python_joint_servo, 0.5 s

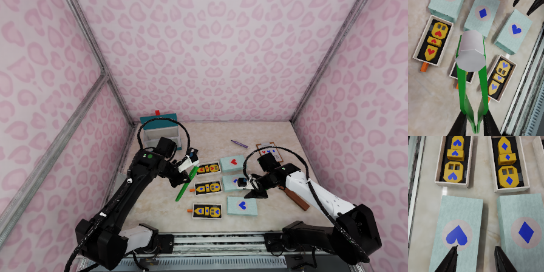R joints 22 73 48 -52 -32 -67, 189 -131 108, -3 57 -82, 100 4 0, 40. L joints -21 72 70 -68 28 34, 215 138 205, 9 -53 -84, -87 -45 19, 19. Camera -112 66 893, 64 0 -77, -1 -100 0
right.servo_j([0.389, 1.269, 0.837, -0.907, -0.557, -1.163])
right.gripper.move(0.040)
left.servo_j([-0.363, 1.261, 1.216, -1.195, 0.485, 0.602])
left.gripper.move(0.019)

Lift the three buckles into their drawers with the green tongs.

left.servo_j([-0.227, 1.434, 1.393, -1.426, 0.172, 0.526])
left.gripper.move(0.008)
